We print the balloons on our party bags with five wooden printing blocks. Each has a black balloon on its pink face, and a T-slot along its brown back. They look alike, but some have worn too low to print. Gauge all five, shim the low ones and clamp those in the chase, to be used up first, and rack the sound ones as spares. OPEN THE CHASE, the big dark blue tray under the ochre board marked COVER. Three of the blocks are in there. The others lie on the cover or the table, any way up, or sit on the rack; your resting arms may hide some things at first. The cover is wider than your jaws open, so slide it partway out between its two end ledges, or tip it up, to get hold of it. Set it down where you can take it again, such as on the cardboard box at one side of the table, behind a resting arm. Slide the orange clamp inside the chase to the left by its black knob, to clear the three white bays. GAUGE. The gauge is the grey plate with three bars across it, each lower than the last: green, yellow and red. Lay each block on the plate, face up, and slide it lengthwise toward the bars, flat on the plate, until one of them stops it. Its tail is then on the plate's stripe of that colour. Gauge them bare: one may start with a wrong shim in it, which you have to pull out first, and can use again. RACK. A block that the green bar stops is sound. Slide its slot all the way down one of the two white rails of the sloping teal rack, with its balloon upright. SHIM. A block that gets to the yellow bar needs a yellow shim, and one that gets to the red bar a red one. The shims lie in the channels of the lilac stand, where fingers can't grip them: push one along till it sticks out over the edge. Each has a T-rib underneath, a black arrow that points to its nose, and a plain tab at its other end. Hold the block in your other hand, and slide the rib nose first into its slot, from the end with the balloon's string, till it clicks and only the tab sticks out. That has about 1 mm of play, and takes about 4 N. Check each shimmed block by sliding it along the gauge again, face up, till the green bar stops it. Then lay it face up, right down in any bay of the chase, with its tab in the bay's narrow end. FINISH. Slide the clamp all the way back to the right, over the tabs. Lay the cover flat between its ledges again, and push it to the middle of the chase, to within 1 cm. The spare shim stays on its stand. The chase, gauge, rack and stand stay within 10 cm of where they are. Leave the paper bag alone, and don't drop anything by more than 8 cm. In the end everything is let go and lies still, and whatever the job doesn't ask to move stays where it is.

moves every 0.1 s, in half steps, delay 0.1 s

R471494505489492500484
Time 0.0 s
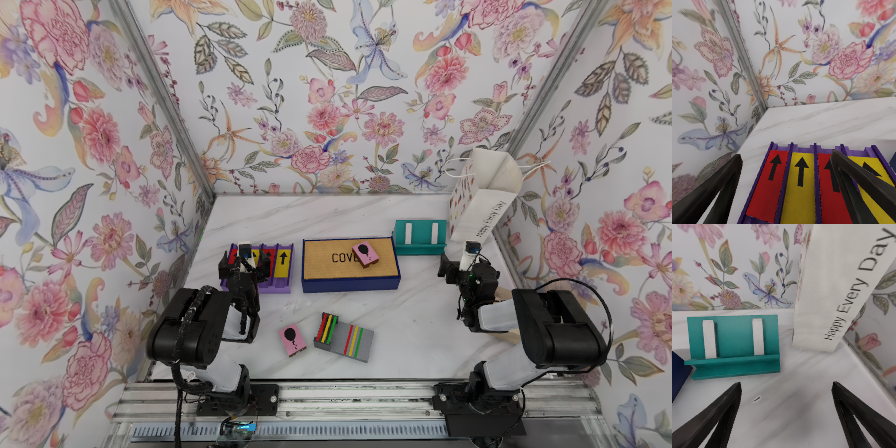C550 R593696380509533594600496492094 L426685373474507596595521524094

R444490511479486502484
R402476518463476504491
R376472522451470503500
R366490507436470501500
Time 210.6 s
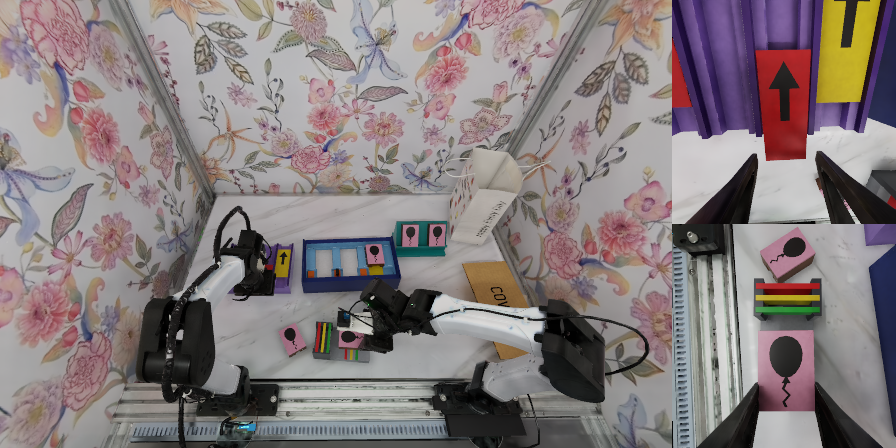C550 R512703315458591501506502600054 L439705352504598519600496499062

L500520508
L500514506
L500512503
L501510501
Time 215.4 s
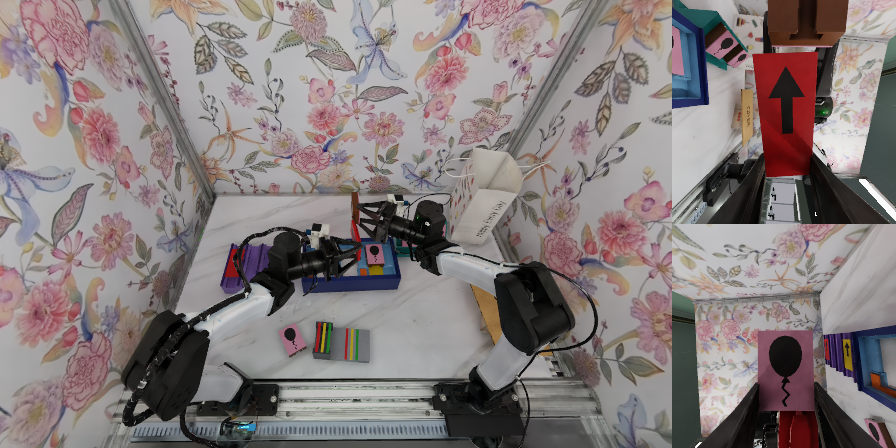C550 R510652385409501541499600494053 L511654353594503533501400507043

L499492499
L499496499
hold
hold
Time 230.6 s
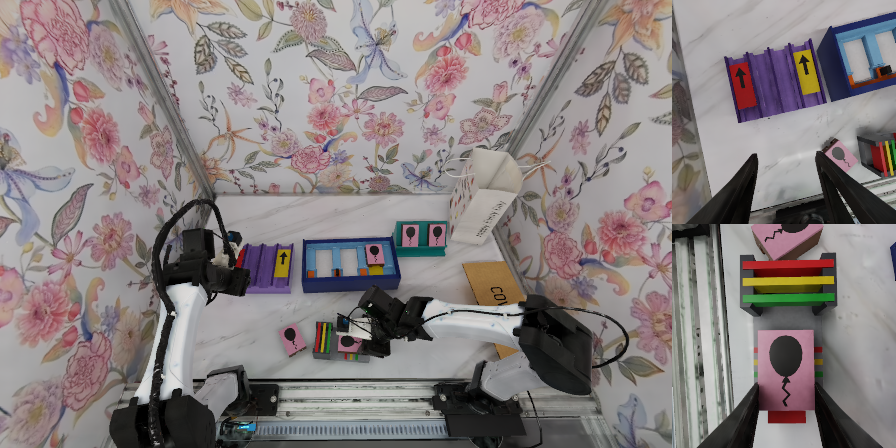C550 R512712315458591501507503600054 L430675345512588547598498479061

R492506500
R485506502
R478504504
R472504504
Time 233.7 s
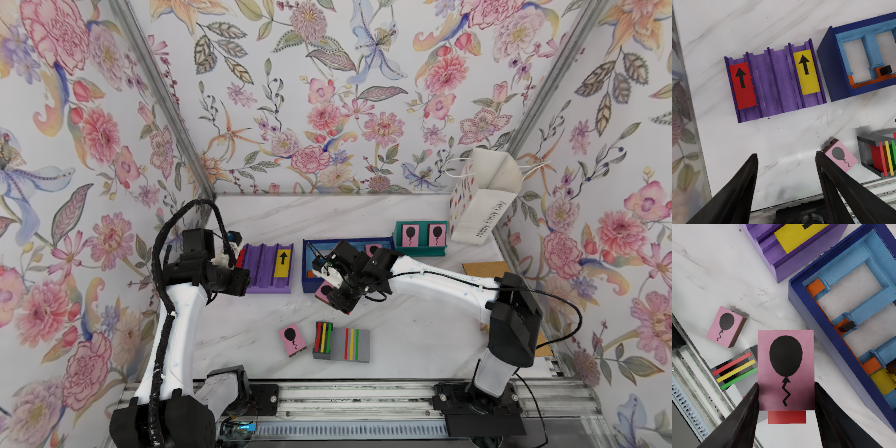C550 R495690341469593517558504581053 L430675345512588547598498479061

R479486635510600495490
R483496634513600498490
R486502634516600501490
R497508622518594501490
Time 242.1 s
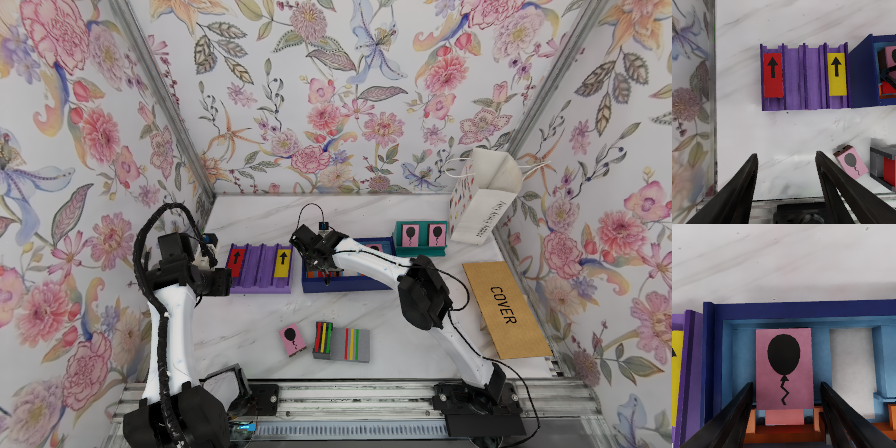C550 R486706379497589545600501504069 L417675343502588548600498499061

R497484500 L496500496
R496466502
R494444503
R494434503
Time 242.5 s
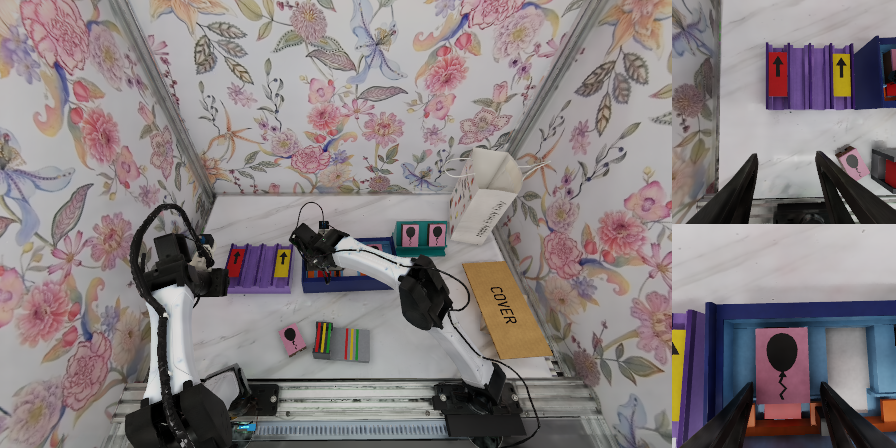C550 R487703379497589545600501504069 L416675343502588548600498501061

R500448500
R504466496
R507494495494498495500
R507510495494498495500
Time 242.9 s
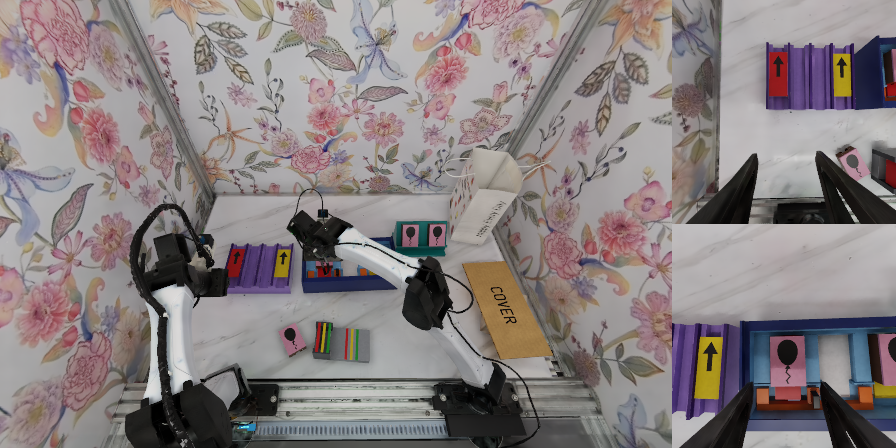C550 R485692379495588547600504504069 L416675342501588548600498501061

R492518468490492493500
R478518439486484495500
R459518391479474494500
R446514355473466494500
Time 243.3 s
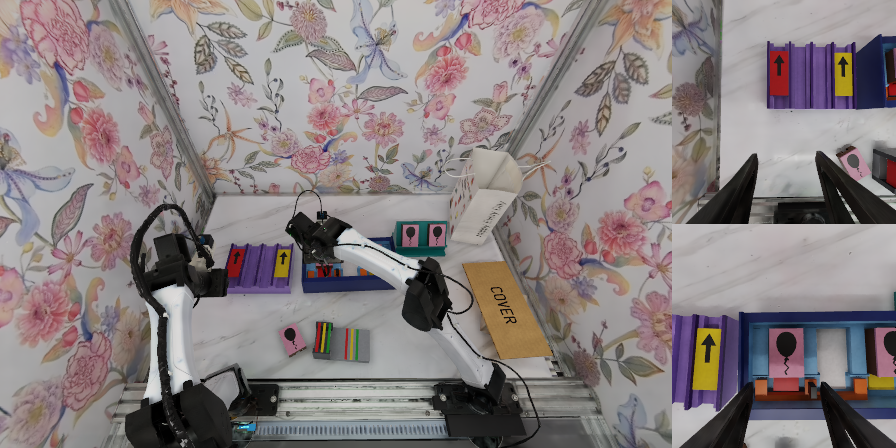C550 R485693375496590543600501507069 L415675342501588548600498501061

R445512335470462494500
R451506332472462496500
R461508336470464494500
R465506340470466494500
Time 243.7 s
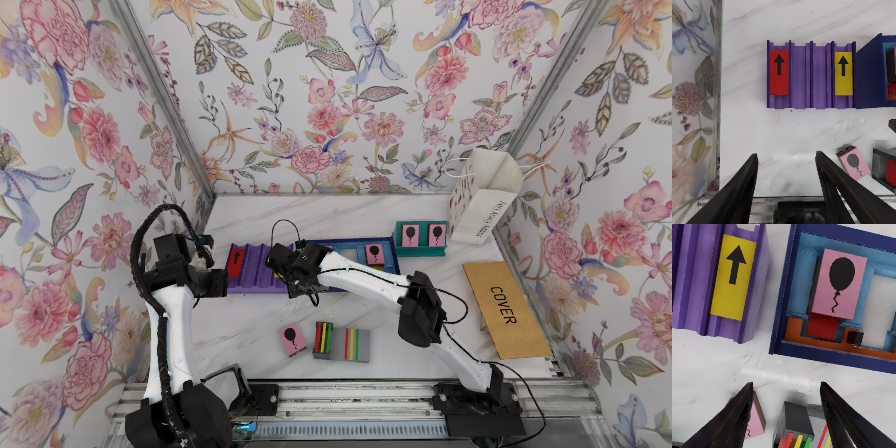C550 R475698349494595530596498526069 L415676342501588547600498501061

R468508340470466494500
R468514337470468491500
R475524365474472493500
R481534393477478492500
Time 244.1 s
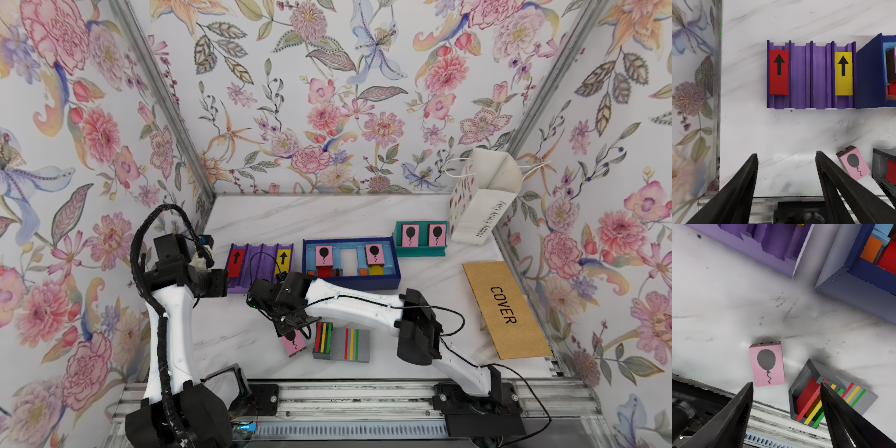C550 R468700323493598517590499544069 L415676342501588547600498501061

R495550441483490492500
R502556474488496492500
R505548494493500493500
R499536499493500496500
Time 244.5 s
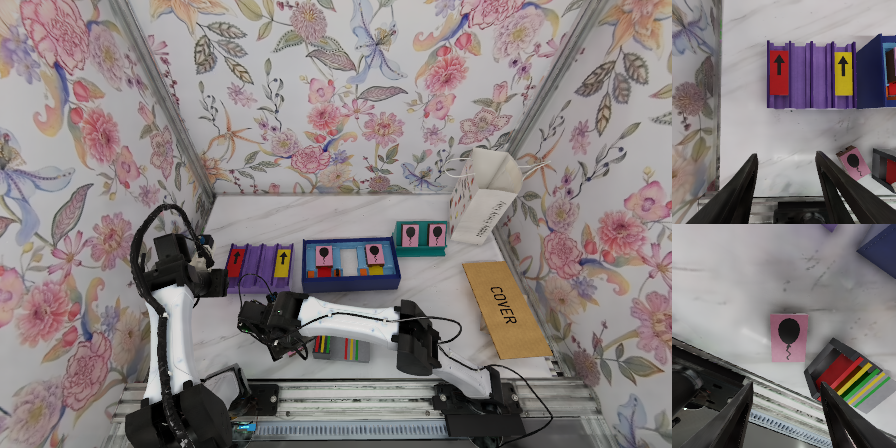C550 R467703312494599510586500551069 L415675342501588548600498501061

R496526499
R497522500
R496520502
R496520502
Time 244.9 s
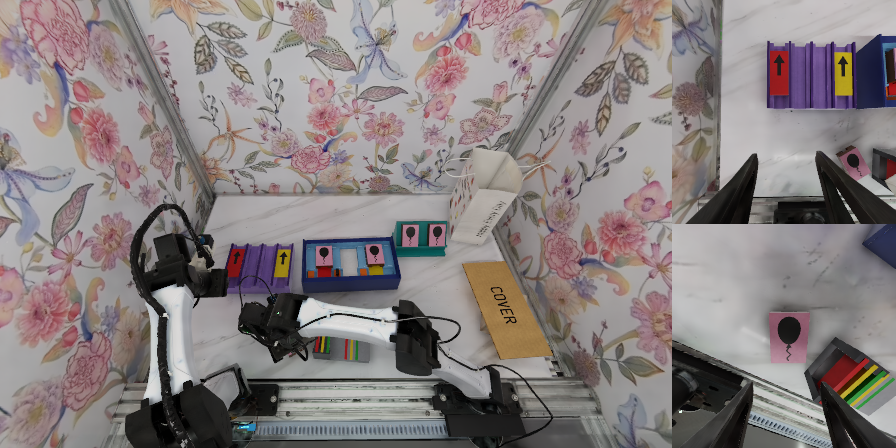C550 R467704312495599509586500551069 L415675342501588548600498501061

R499518501
R499510501
hold
hold
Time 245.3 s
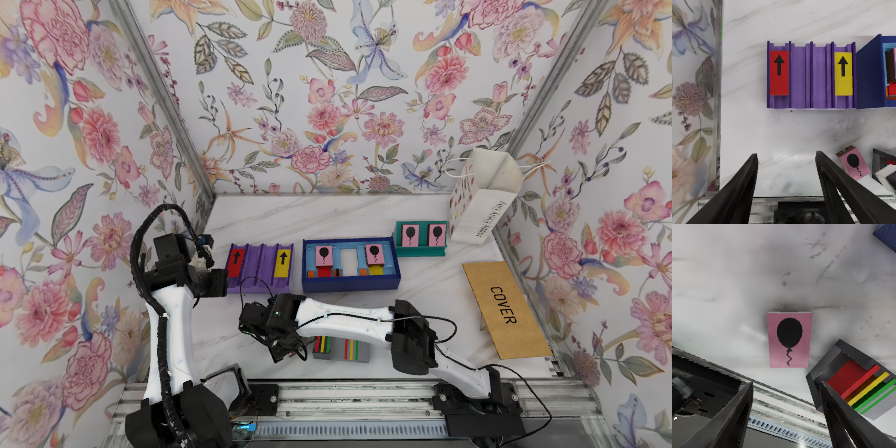C550 R467707312496600507587500550069 L415675342501588548600498501061

hold
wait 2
R500506506503500500494
R499516513503500500494
R499530518
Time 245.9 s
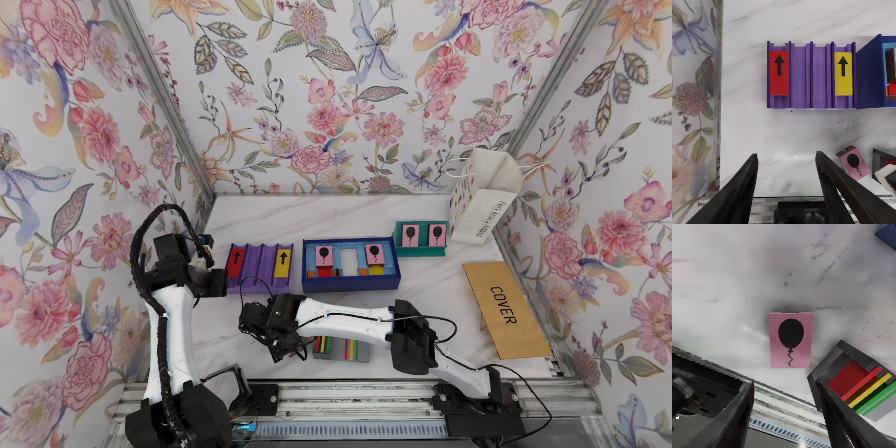C550 R467707312495600507587501550066 L415675342501588548600498501061

R498540523
R498548517
R496550510
R497548503
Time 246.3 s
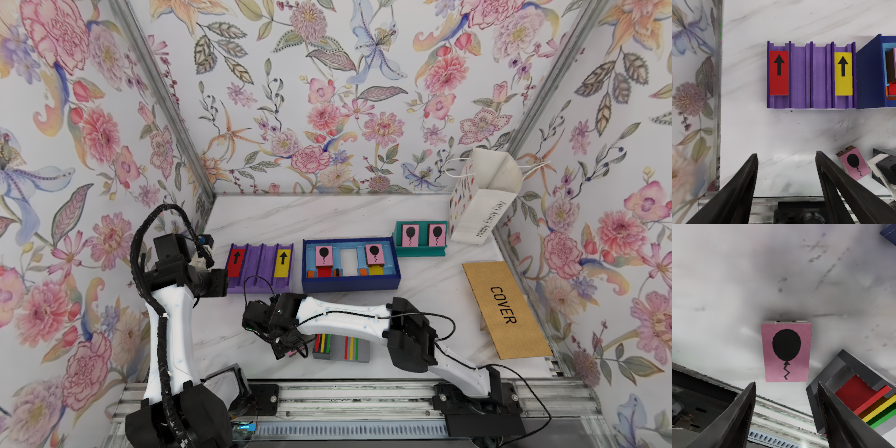C550 R467712315495600507587501549064 L415675342501588548600498501061

R496542502
R496532502
R496526502
R499520501
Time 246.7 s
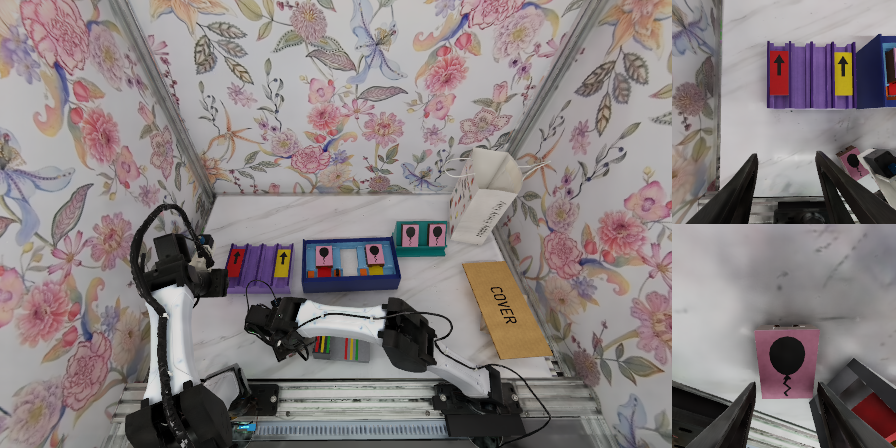C550 R467717315495600507587501549064 L415675342501588548600498501061

R500518500
R503514500
R503514500
R503514500
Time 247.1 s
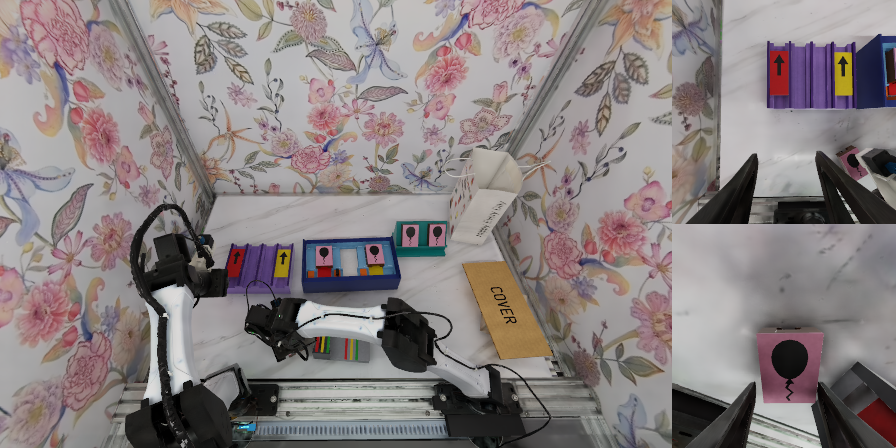C550 R466717315494600507587502549064 L415675342501588548600498501061

R503514500
R503512500
R503506500
hold
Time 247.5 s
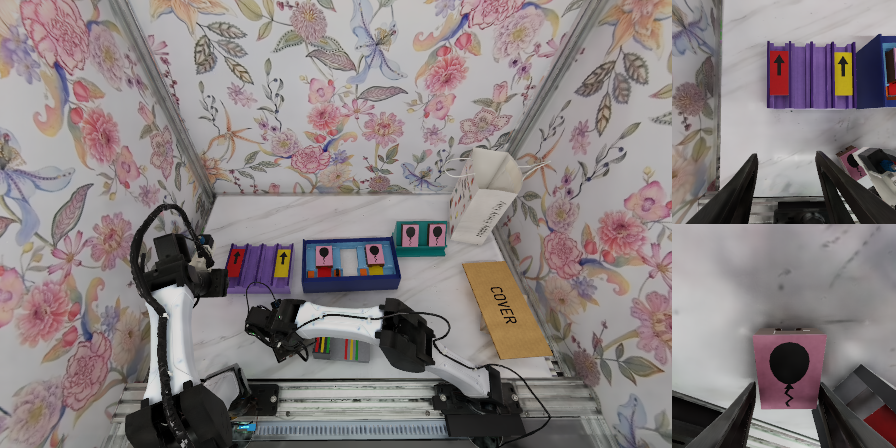C550 R466719315495600507587501550064 L415675342501588548600498501061

hold
hold
hold
hold
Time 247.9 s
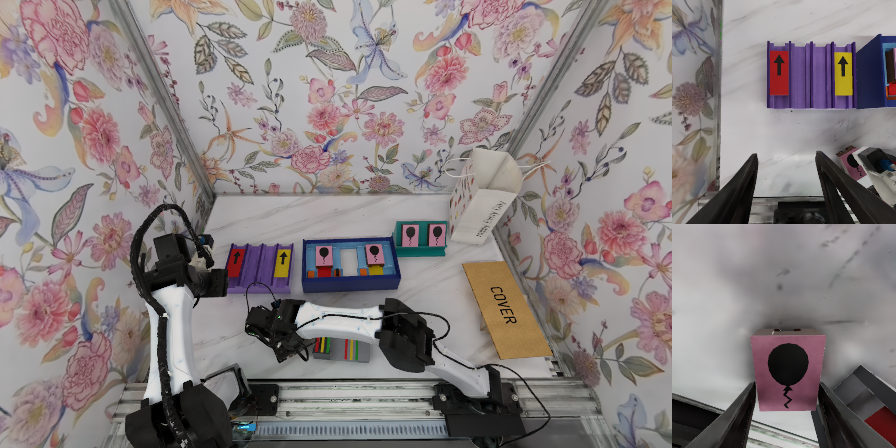C550 R467720315495600508587500550064 L415675342501588548600498501061

hold
R500498500501502501476
R500498500501502501476
R500496500501502501486
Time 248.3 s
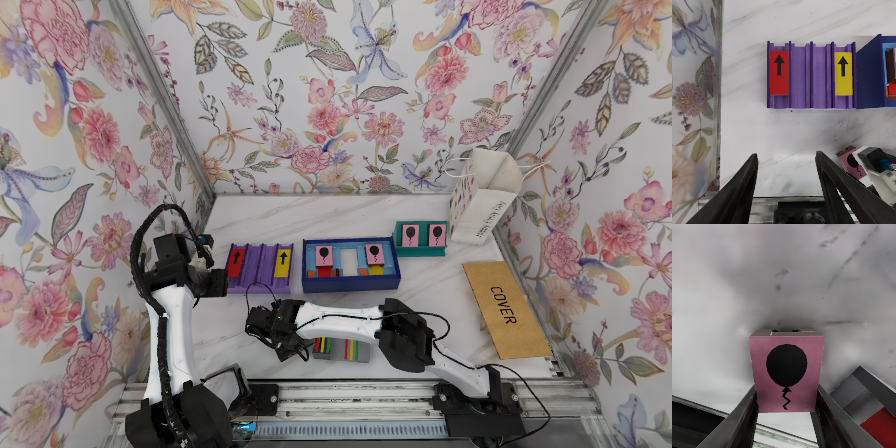C550 R467720315496600508587500550054 L415675342501588548600498501061

R499496501501502501487
R499496501501502501487
R500496503
R500496503
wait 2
R497474500
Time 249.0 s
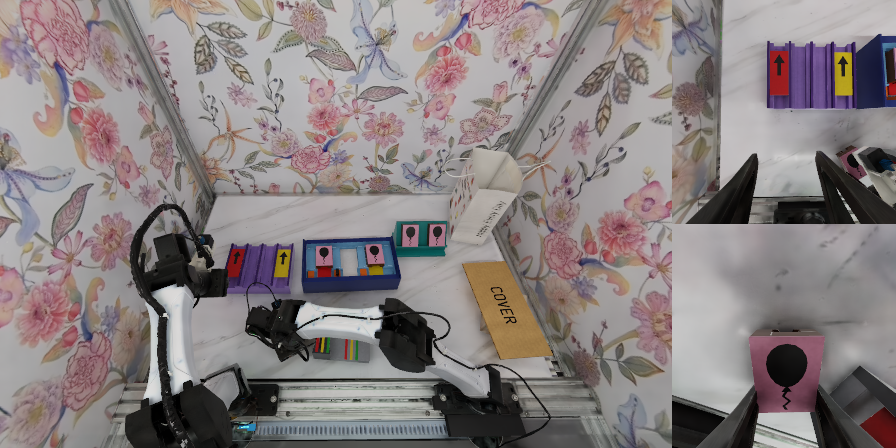C550 R467720315495600508587500550054 L415675342501588548600498501061

R496450502
R492404503
R490366502
R531372502496480499490
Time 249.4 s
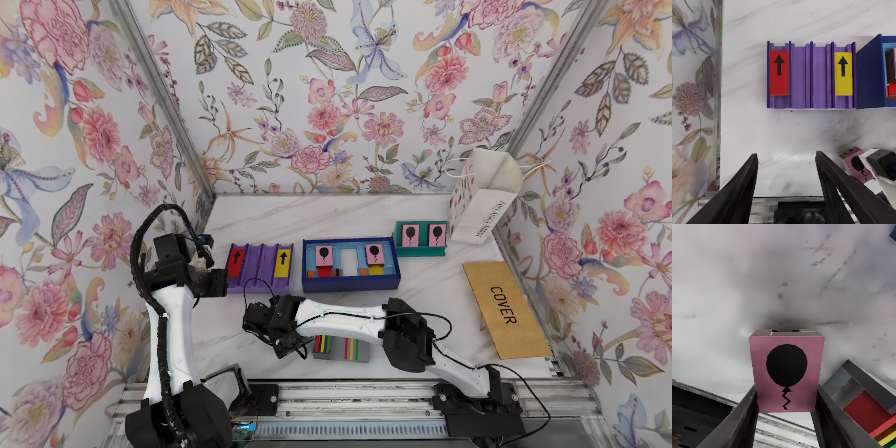C550 R465711316493599510587501549054 L415675342501588548600498501061

R582406499494460489490
R643460493492430479490
R654468501491410489490
R651464501492400503490
